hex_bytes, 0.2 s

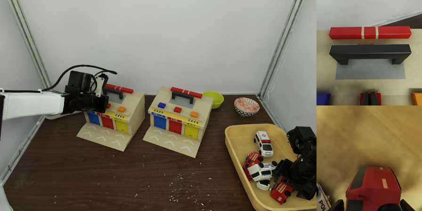R 437 640 364, 9 99 14, 70 4 -71, 65. L -215 516 664, 29 59 75, 93 1 -37, 0. Camera 669, 0 63 78, 100 0 0

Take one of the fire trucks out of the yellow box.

8018008057F980280242A80080080081E7FF803FFF
